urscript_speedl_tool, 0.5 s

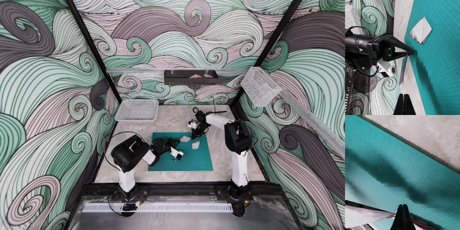R 162 771 411, -40 89 -20, 81 45 37, 0. L 47 722 362, 80 26 55, -21 97 -16, 1. Camera 800, 0 76 65, 100 0 0

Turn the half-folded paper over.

speedl(in_tool([-0.001, 0.002, -0.001, -0.01, -0.01, 0.01]), a=5) # right
rq_move(255) # right
speedl(in_tool([0.000, 0.043, 0.005, 0.00, 0.00, 0.00]), a=5) # left
rq_move(255) # left
